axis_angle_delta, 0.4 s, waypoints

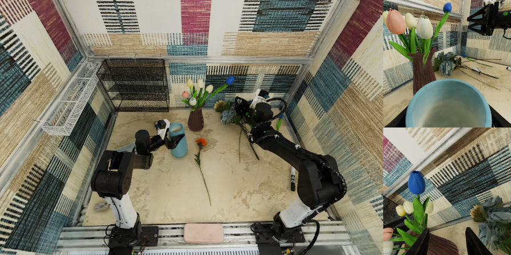R 518 -182 292, 97 21 -9, 11 -79 -61, 45. L 423 125 189, 57 -82 0, -82 -57 1, 77. Camera -115 65 884, 62 -1 -78, -2 -100 0

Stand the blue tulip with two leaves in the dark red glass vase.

right position: 2.4 6.7 2.0; rotation: 0.60 -0.79 -0.08 12.3; gripper: 4.5
left position: 0.0 0.0 0.0; rotation: 0.46 -0.48 0.75 0.1; gripper: 3.5
